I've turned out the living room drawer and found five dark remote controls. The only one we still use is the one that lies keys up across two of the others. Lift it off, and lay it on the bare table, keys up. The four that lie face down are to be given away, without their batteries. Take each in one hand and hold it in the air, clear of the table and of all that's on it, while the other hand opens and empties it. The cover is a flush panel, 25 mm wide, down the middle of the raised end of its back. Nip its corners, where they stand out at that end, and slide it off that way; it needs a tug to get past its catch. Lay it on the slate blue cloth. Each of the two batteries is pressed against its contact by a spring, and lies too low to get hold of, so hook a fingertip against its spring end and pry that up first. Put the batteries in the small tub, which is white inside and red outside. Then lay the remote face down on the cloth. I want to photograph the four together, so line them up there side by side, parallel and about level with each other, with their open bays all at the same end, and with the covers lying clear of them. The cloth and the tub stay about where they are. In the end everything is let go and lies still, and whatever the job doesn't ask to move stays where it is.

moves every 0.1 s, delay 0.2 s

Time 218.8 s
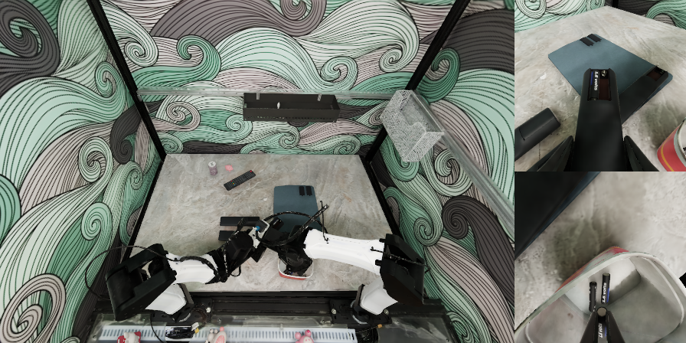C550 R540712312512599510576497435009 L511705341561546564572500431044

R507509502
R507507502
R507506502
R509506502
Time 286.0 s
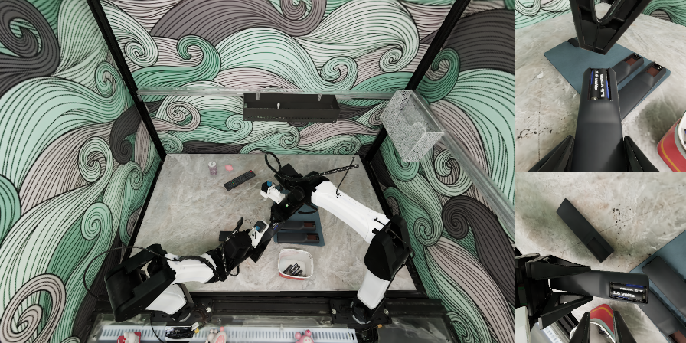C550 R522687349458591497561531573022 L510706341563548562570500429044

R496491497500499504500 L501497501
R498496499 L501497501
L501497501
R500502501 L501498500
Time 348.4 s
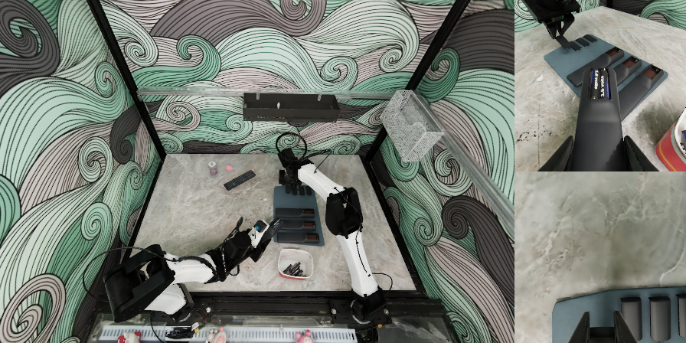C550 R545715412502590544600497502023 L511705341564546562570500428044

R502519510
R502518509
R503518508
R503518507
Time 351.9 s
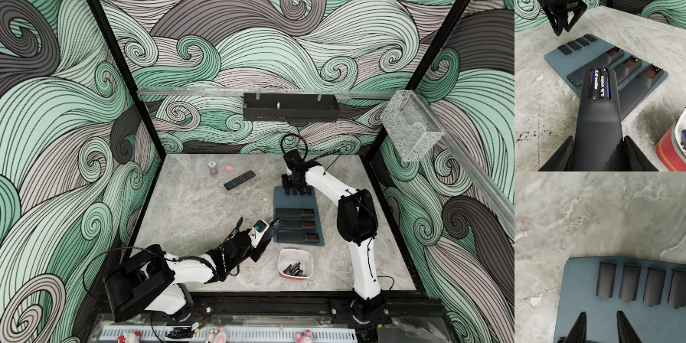C550 R543707398489592538597502524029 L511705341564546562570500428044

R478472462501481508500
R479473462501481507500
R479474459500480507500
R479476457499480507500
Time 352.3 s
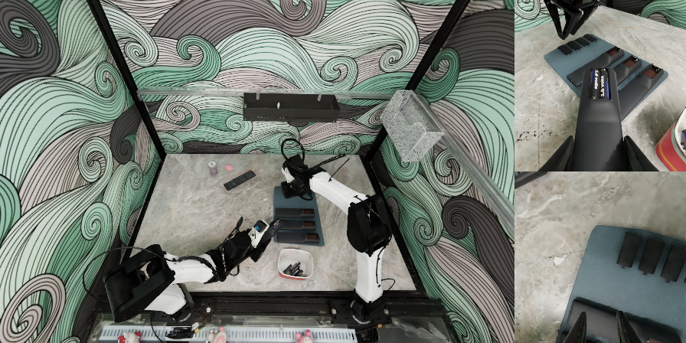C550 R540703387479592533592507539029 L511705341564546562570500428044

R481477457498481507500
R482478455497481506500
R483479452496480505500
R485481451496481505500
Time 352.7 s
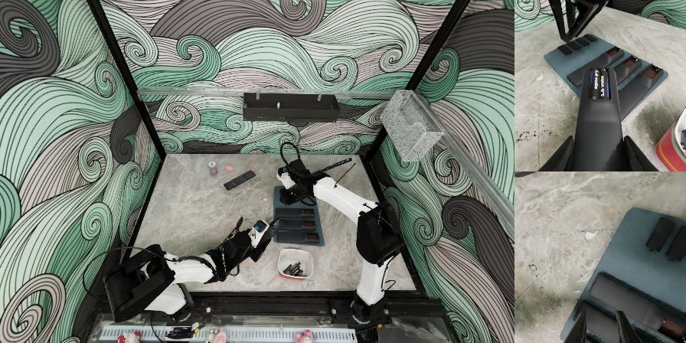C550 R535699376469591528583512554029 L511705341564546562570500428044

R486482450495481504500
R487484452495482504500
R488485457495484504500
R491488461495486503500
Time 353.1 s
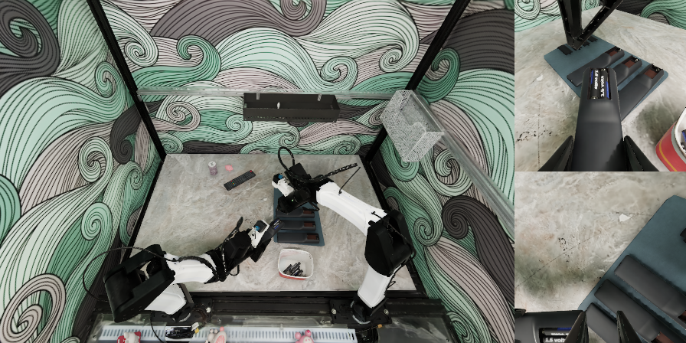C550 R531695365462590519572517567029 L511705341564546562570500428044

R494490471496490502500
R496495476496492502500
R496500478497493502500
R497502479497494502500
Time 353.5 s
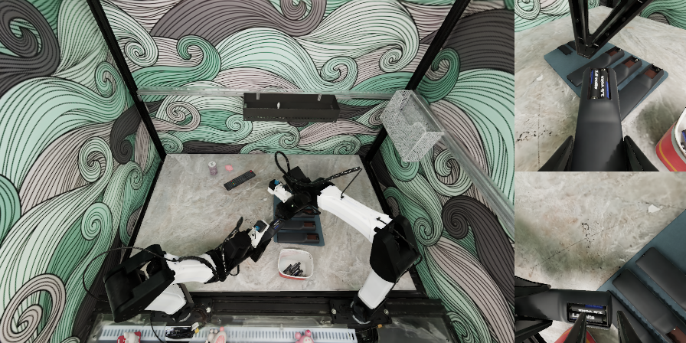C550 R528694358459590513565519574029 L511705341564546562570500428044

R495500482498494502500
R493496486499494503500
R493495487500494504500
R494497486499495504500
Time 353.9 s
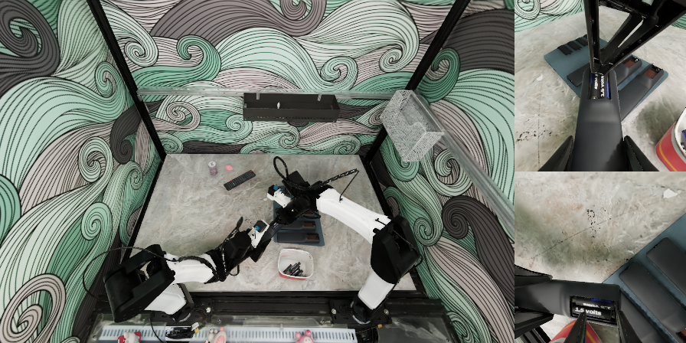C550 R529697354460591508563521575029 L511705341564546562570500428044

R494497487499495504500
R494494490500496504500
R494491492501496503500
R495490493500497503500
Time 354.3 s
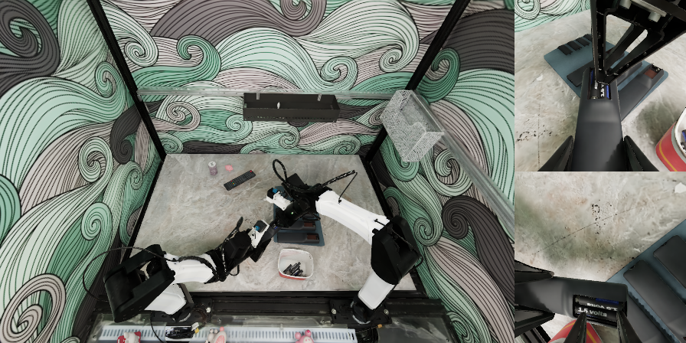C550 R528699353459591506560522576029 L511705341564546562570500428044

R495490492500497503500
R495490493500497503500
R496491493500498503500
R498494495
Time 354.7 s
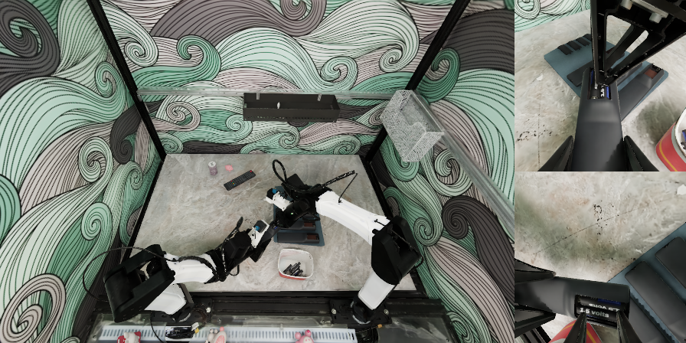C550 R527698352457590506559523578029 L511705341564546562570500428044

R500498497
R501502498
R502503499
R502503499
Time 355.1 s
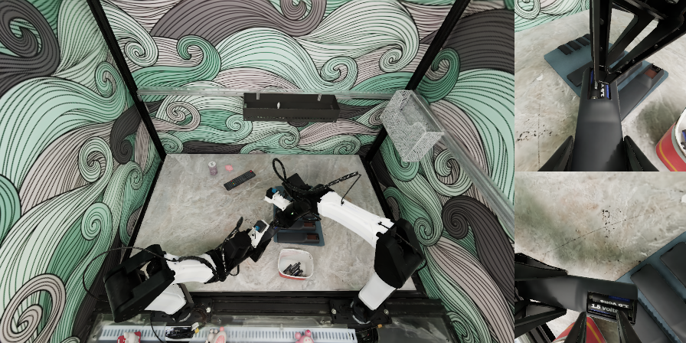C550 R526696351455589506557523578029 L511705341564546562570500428044

R502503499
R501503499
R501502500
hold
hold
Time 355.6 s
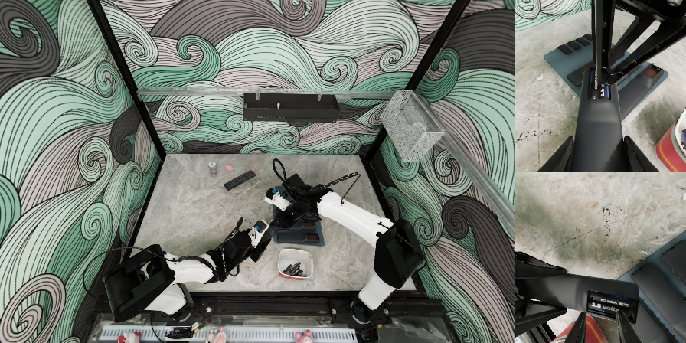C550 R527697351455589506558524578029 L511705341564546562570500428044

hold
R500504500499500499519
R500506500499500498519
R500510500498500498511
R500513500497500497500
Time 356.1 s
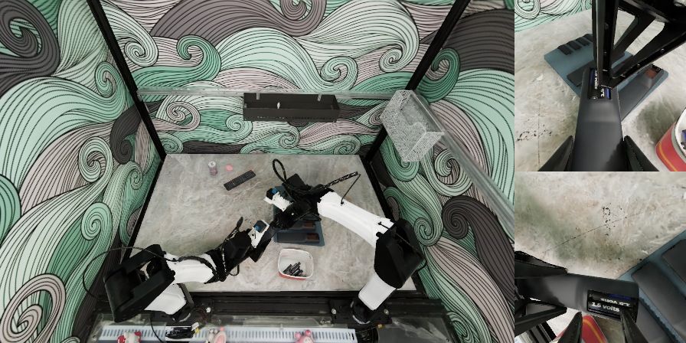C550 R527697351456589505558524578047 L511705341564546562570500428044

R500515501497500497500
R500516501497500497500
R501514502497500497500
R501513502497501497500
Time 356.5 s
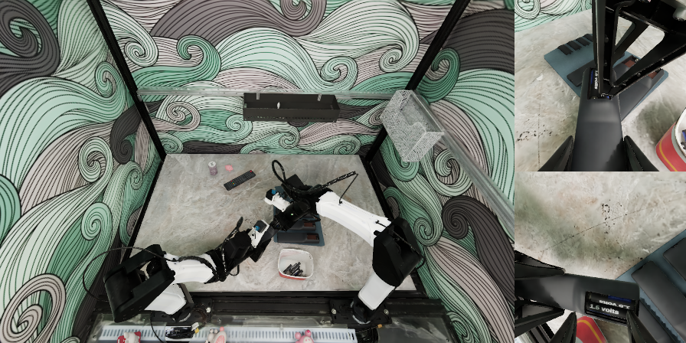C550 R527699351457590504558525578047 L510705341563547562570500428044

R502512503497501497500
R503510504498501498500 L500498500
R503509505500502496500 L501496501
R503509505501502495500 L501496501
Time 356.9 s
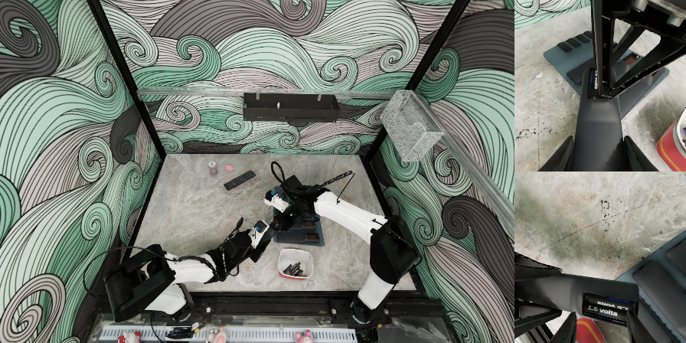C550 R527700351457590502558525577047 L510706341563548561570500428044

R504510506503502494500 L501496501
R505511507504502492500 L501496500
R505510507504502493500 L501496500
R505510507503503494500 L501496501
R505509508502503495500 L501496501
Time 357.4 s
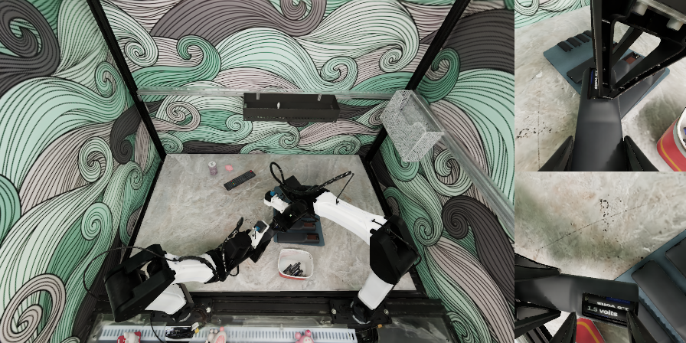C550 R527701350460591504558522578047 L510706341563548561570501428044

R505509507501503495500 L501496501
R505509507501503496500 L501496501
R505508507501502496500 L501496501
R504508506501502496500 L501496500
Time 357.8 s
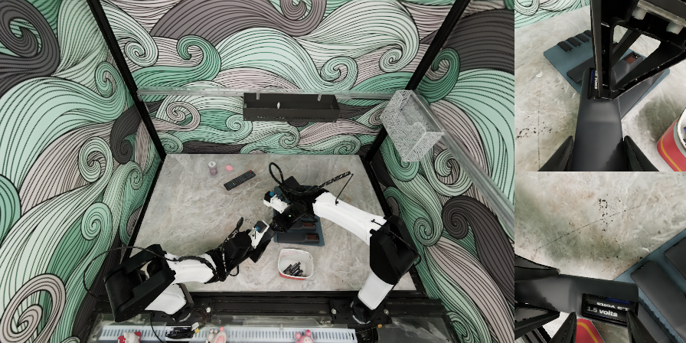C550 R527701351460592504559522578047 L510706341563548561570501428044

R504507505501502497500 L502496500
R505505504501502497500 L502495501
R505503504501502497500 L503494501
R505503504501501497500 L503494501
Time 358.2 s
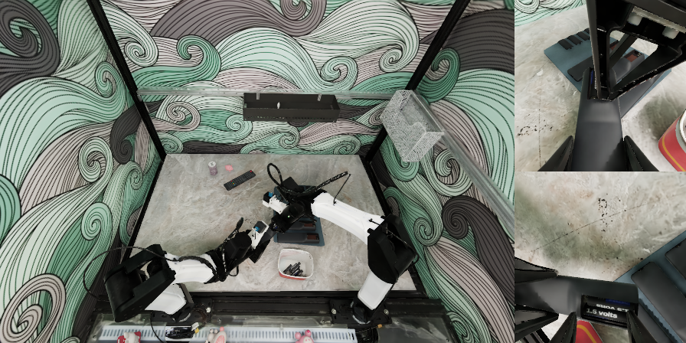C550 R526702351461592504559521578047 L510707341562549561570501429044

R505503504501501497500 L503494501
R506503504 L503494501
R506503503 L503494501
R506503503 L503494501
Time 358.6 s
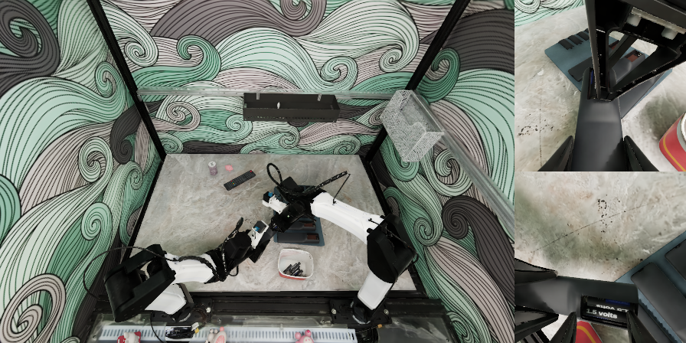C550 R526702351461592505559521578047 L509707341562549562570501429044

R506503503 L503494501
R506503503 L503494501
R506503503 L502494501
R502503499499501499474 L502494501
R499502495498501500474 L502494501
R492500488495500503486 L502494501
R484497480492498507500 L502494502
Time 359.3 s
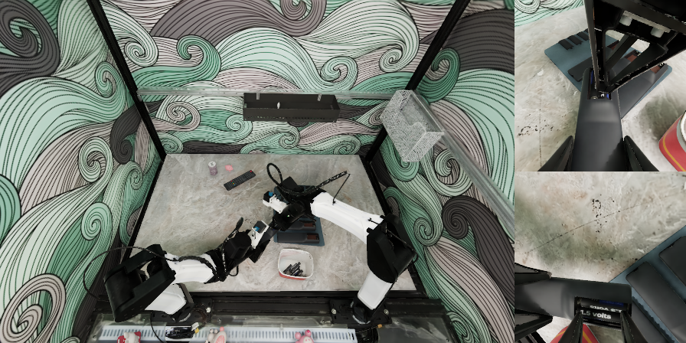C550 R528703353465593508562517577022 L509707341562549561570501429044

R484492479491498508500 L502494502
R483486478491497509500 L502494502
R481480477491496510500 L502494502
R479475475490495511500 L502494502
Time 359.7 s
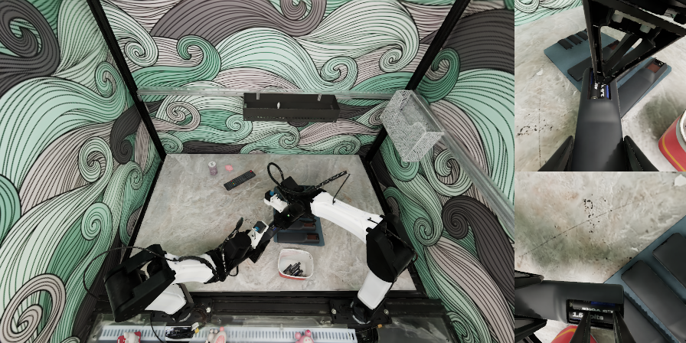C550 R528703353465593508564518575022 L509707341562549561570501428044

R477471474489495512500 L502495502
R475468473488494514500 L501498501
R474467473488494515500
R472466472487493517500 L499504500
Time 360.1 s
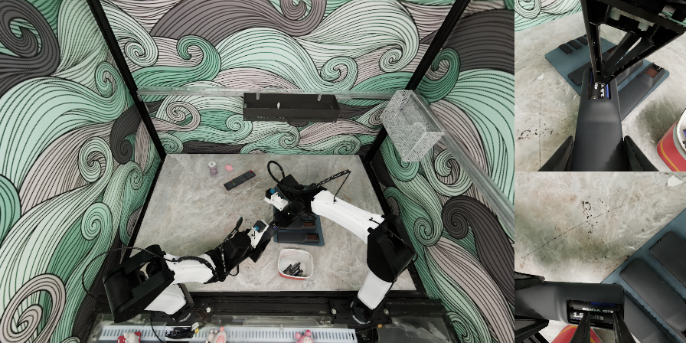C550 R528699353467594508566517573022 L510704341564545562570500428044

R471465472487492517500 L498507499498499503490
R470463472488491517500 L497510498497499504490
R469462472489491517500 L497512498496500505490
R468459472490491518500 L496514497496500505490
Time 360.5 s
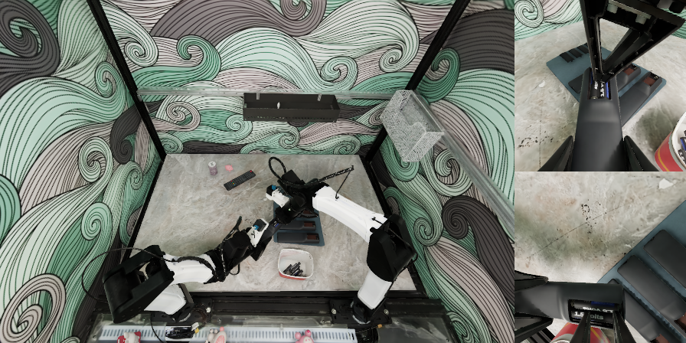C550 R529695354468594507568518571022 L511702342565541564570500429044

R469458471490491518500 L496515497496500506490
R473461471490491516500 L497513497496500505490
R479470474491492512500 L496514497496500505490
R483476479493494511500 L494516496496500505490
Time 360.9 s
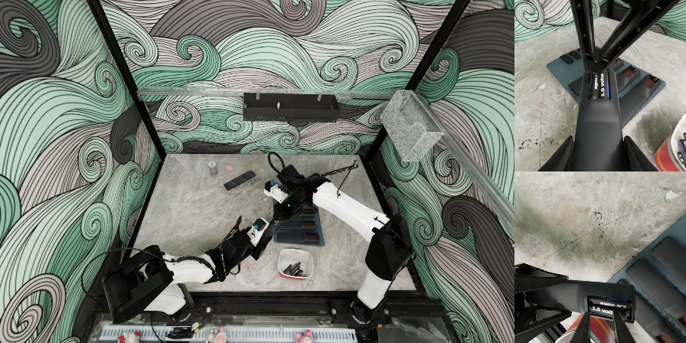C550 R525689352461592503565525572022 L512701342565541564570499428044

R485481480494494510500 L495515496496500505490
R485482481495494510500 L496512497497500504490
R485482482495494510500 L497509497498500502490
R485482483495495510500 L498505498
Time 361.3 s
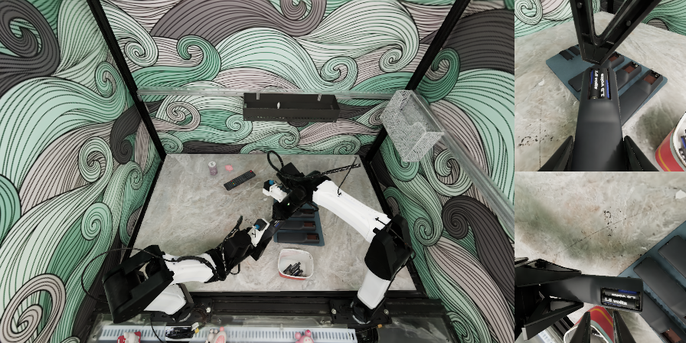C550 R525687352461592501564527572022 L511704342564546562570500428044

R486482485496495510500 L498502499
R488484488497496509500 L498501499
R491487491498497507500 L498501499
R495489494500498505500
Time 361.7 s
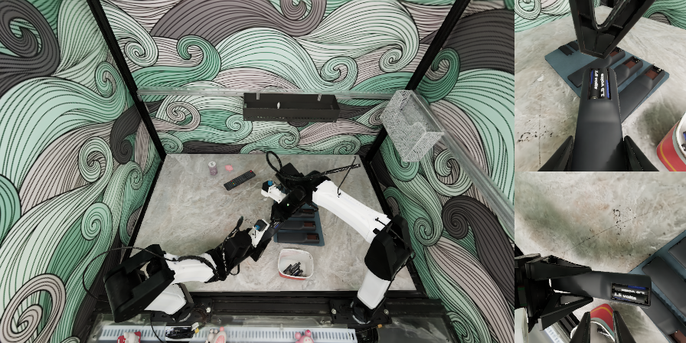C550 R522686349457590496561532573022 L511705341563547562570500428044

R497490497501499504500
R499493499 L501497500
R500497500 L501497501
R500502502 L501497501
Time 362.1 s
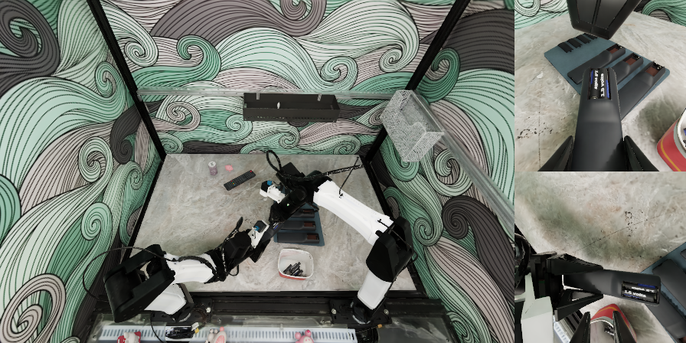C550 R521683347453588495558535573022 L510706341563548561570500428044

R500503502 L501497501
R500503502 L501498500
R500503502
R500503502
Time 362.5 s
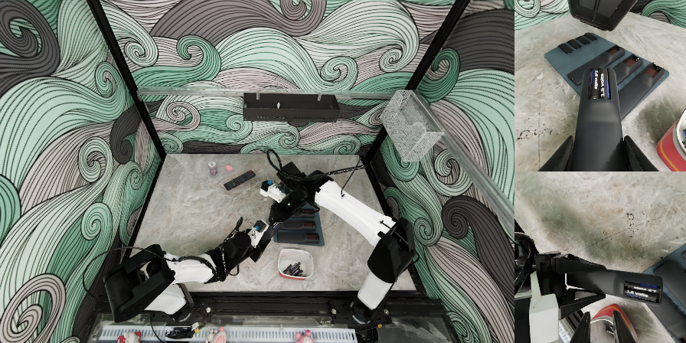C550 R521683347452588495558536574022 L510705341563547562570500428044

R501503502
R501503501
R501503501
R501503501
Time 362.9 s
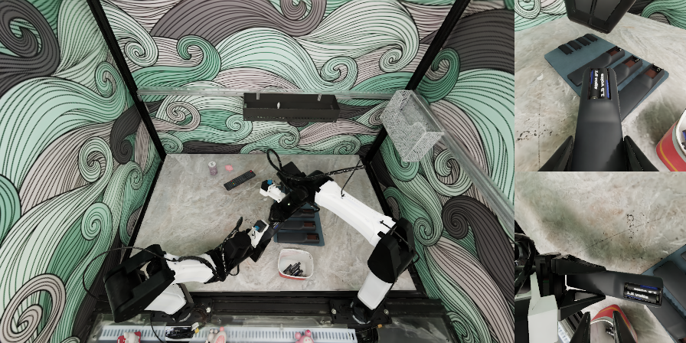C550 R520682347452588496558535574022 L510705341563546562570500428044

R501503500
R506509504500506493500
R511514507501511487500
R515518509500516482500
R517521510499518479500
R519523511498520477500
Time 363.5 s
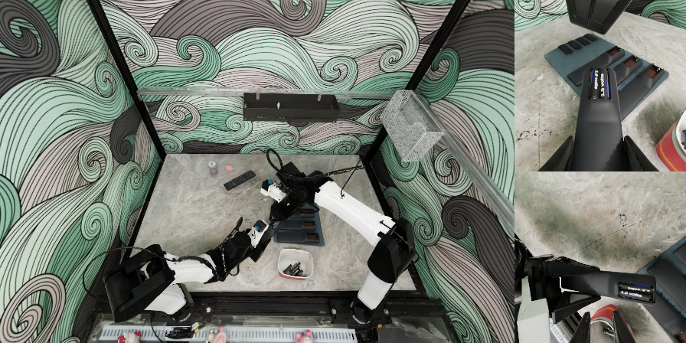C550 R522684349458591500564529571022 L510705341563546562570500428044

R520521512498521477500
R521519511497521477500
R520516509497519478500
R518513506497516482500
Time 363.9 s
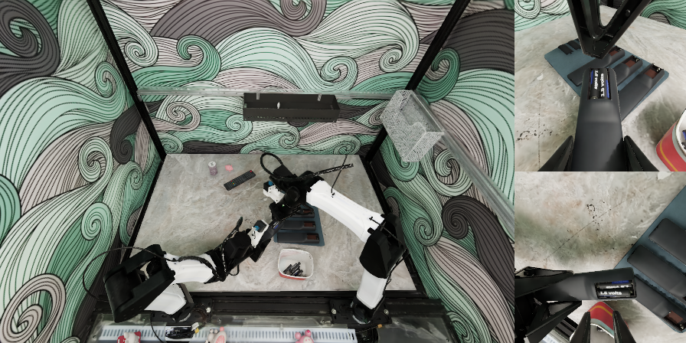C550 R526689351477597505580516558022 L510705341563546562570500428044

R514509501494533488500
R511505498492552494500
R508502498492568498500
R506502498492577500500
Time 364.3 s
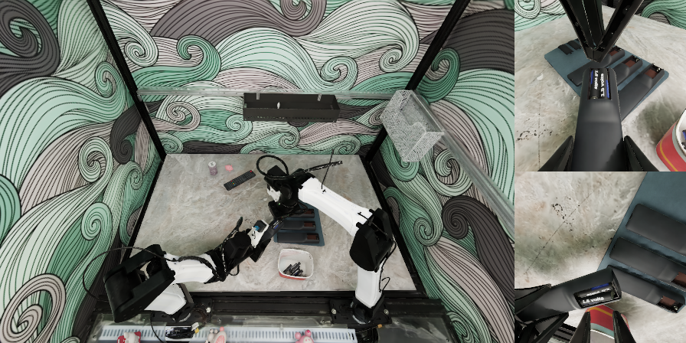C550 R529692352489599505594509534022 L510705341563546562570500428044

R505502499492581501500
R504502499492583501500
R504506499493561499500
R504509499494539497500
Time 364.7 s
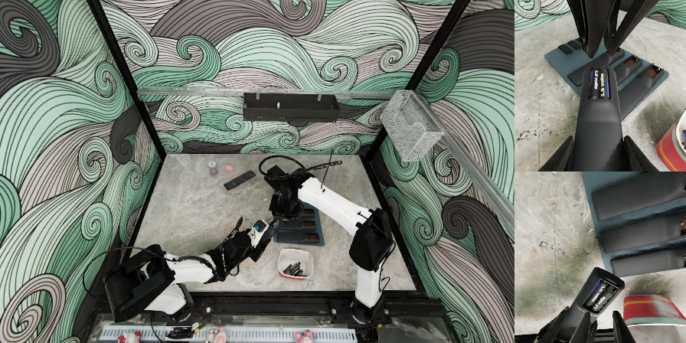C550 R527691350489599505592512463022 L510705341563546562570500428044

R504512499495521495500
R504514499495511494500
R504514499496506494500
R504512498496504494500
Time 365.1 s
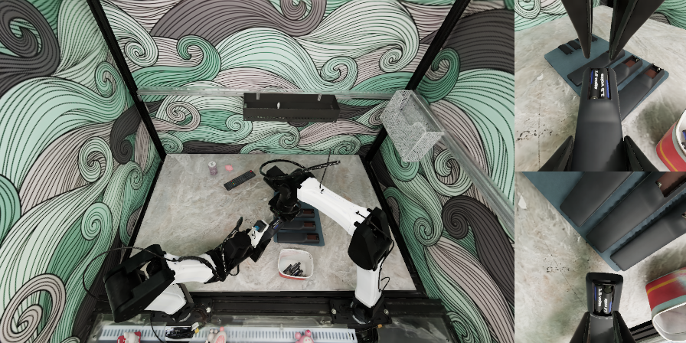C550 R526694350491600504576509436022 L510705341563546562570500428044

R504509498497503495500
R504507498498502495500
R504505498498501495500
R504504498498501496500
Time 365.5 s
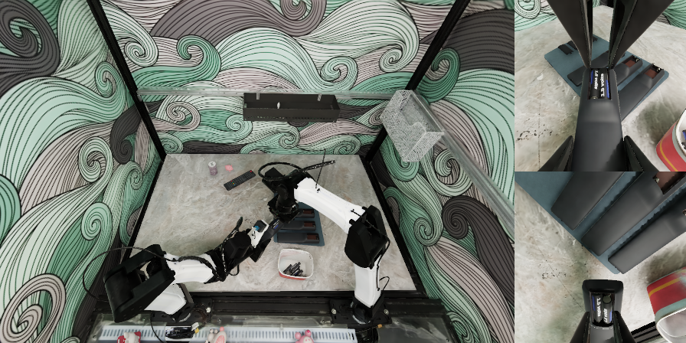C550 R526696350492600502575507434022 L510705341563546562570500428044

R504504498498501496500
R504504498498501496500
R504504498498501496500
R504502498499501497500
R503500498
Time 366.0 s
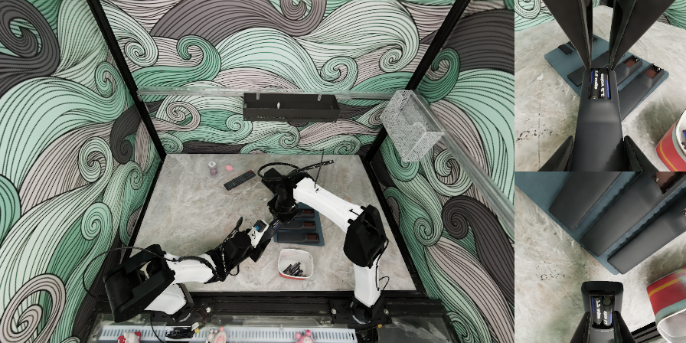C550 R526697349494600501575505434022 L510705341563546562570500428044

R502499499
hold
hold
hold
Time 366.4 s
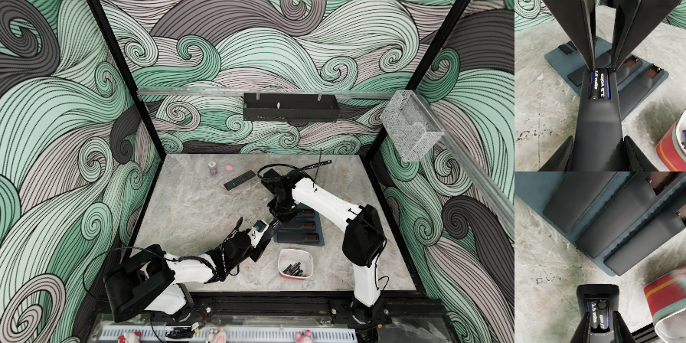C550 R527697349496600500574503433022 L510705341563546562570500428044

hold
R499501500500499500500
R498503499
R498505499499499499500
R498508499498499498500
R499509500
R500510500498500498500
R500510500498500498500
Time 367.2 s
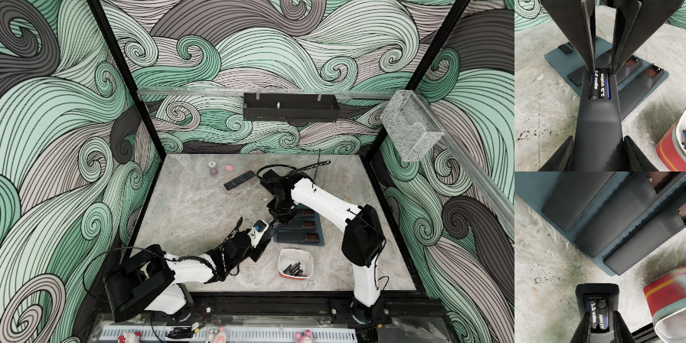C550 R526698349497600499575502434022 L510705341563546562570500428044

R500509500
R500508500
R500506500
R500505500
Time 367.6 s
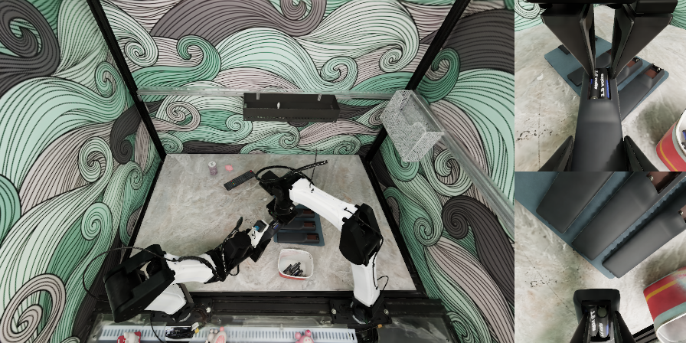C550 R526699349498600498575500434022 L510705341563547562570500428044

R500505500
R500505500
R500504500
R500503500 L501498501
R501502501 L501497501
L501497501
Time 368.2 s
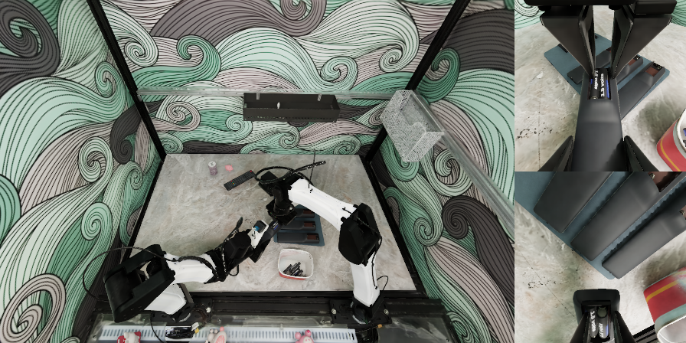C550 R526700348499600498575499434022 L510706341563548561570500428044

L501497501
L501497501
L501497501
L501497501
R500501500500500500495 L502497501
R500501500500500500495 L502497501
R500501499499500500492 L501497501
R501501499499500499492 L502497501
R500501499500500499493 L502497500
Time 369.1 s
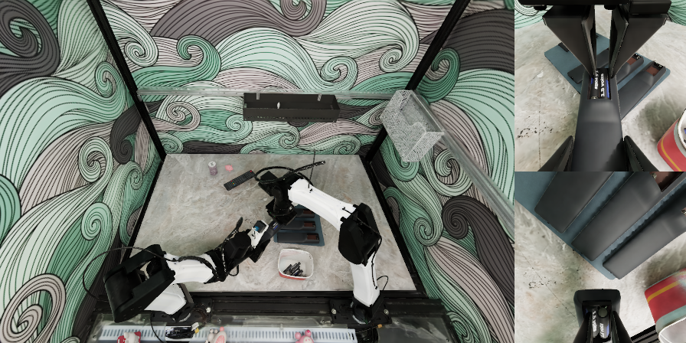C550 R526700349499600498575500434016 L510706341562548562570500429044

R499500500500500500495 L503496500
R500500501500500500495 L502496501
R501500501500500500495 L502495501
R500500500500499500495 L503496501
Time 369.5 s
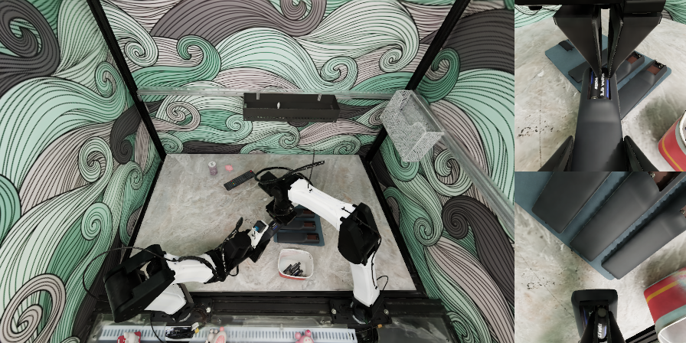C550 R526700348499600497575499434009 L510706341562548562570500429044

R500500500500499500495 L503496500
R500500500500499500506 L503496500
L502496501
L502496501
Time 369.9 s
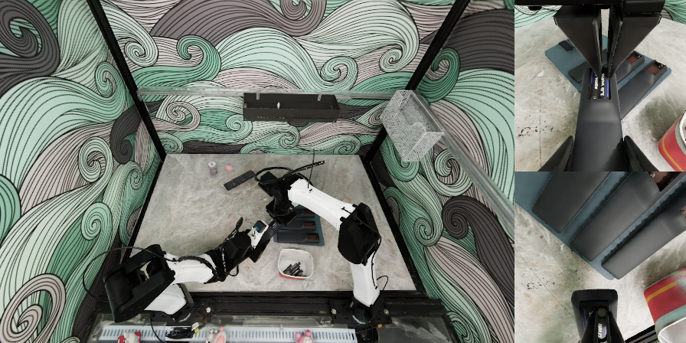C550 R526700348499600497575499434009 L510706341562548562570500429044

L502496501
L502496501
L502496502
L501496501
L502496501
L502496501
L502496501
L501496501
L502496501
L501496501
R500494501500500500504 L501496501
R501488501 L501497501
R502481502 L501497501
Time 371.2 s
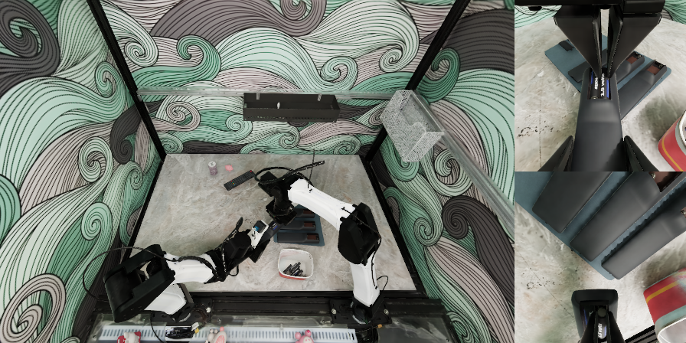C550 R526700349499600497575499434009 L510706341562548562570500429044

R503478502
R502476502 L499503499
R502474502 L497508498498500504490
R509479492500501501500 L496512497497500505490
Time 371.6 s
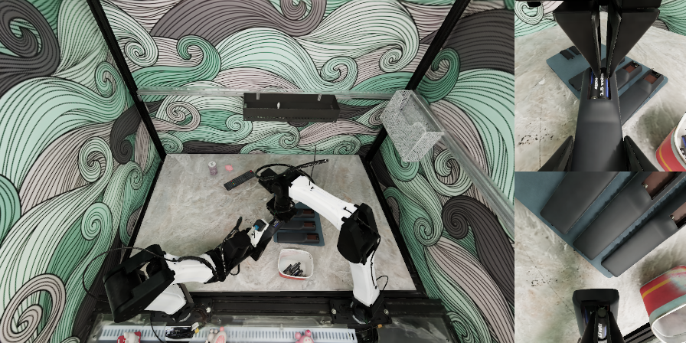C550 R527695350501600498576498435009 L511702342565542564570499429044

R515483482501501501500 L495517496495500507490
R523486470503501499500 L494519496495500507490
R528481462505501498500 L493516498496498506490
R527480465506502498500 L490515502497496506490
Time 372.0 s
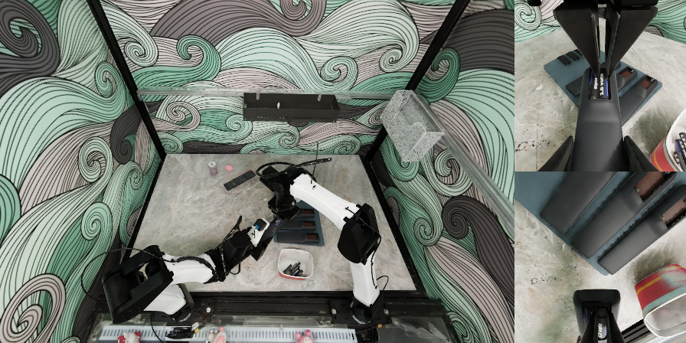C550 R530694347501600497576497435009 L513701340568542560567498426044

R526485456504501495500 L486515506498494507490
R527492448502501493500 L485513508499492506490
R518496455504502495500 L494510500498498504490
R511496459506503498500 L501508494498502502490
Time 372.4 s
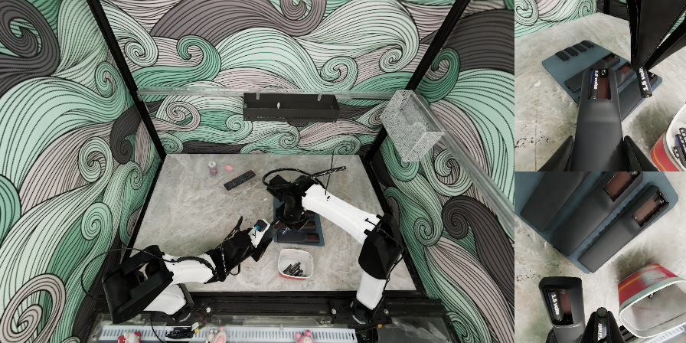C550 R537693335506600501577497436009 L510703342563544564571500430044

R506498463508504499500 L504506493498503501490
R504500466508504500500 L504504494498503500490
R501502466509504500500 L503503495498503499490
R500505466509505500500 L503502495499503499490
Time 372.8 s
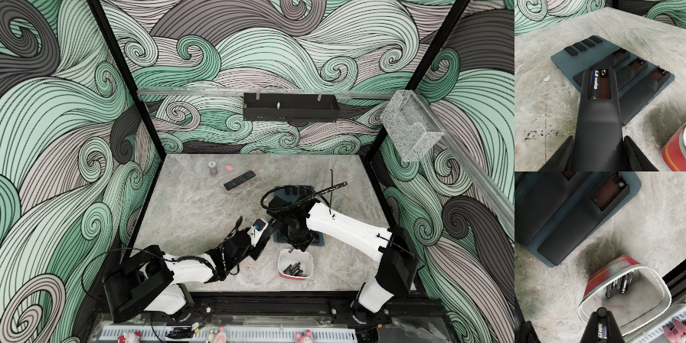C550 R540696321512599504578493437009 L509705342561546564572501431044

R500501476508505501500 L503501496499503499490
R498507491506506503500 L502501497
R497513505506506504500 L502501497
R500521507505505504500
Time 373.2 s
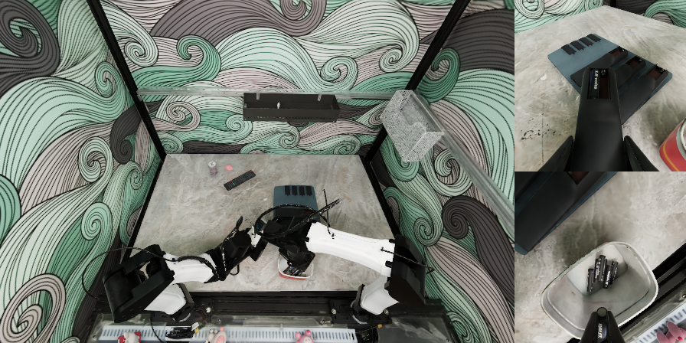C550 R539699311515598508578493438009 L510705342563547563571500429044

R501523506504504504500
R501521505503504504500 L500498501
R501516504503504504500 L501497501
R501512503503503504500 L500497501
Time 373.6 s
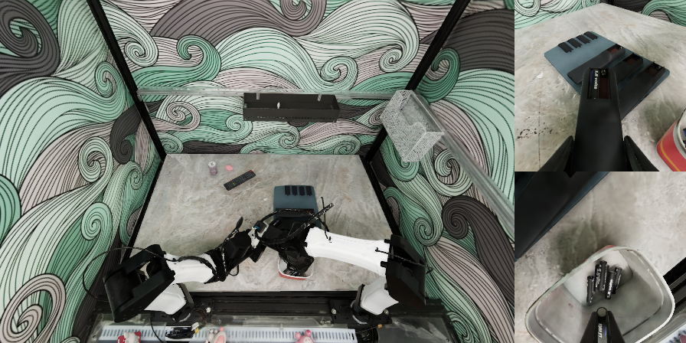C550 R540708312515598509577494436009 L510706341563547561570500428044

R502509502503503503500 L500497501
R503506502502503503500 L500498501
R503504502502503503500 L500498501
R504504502502503502500
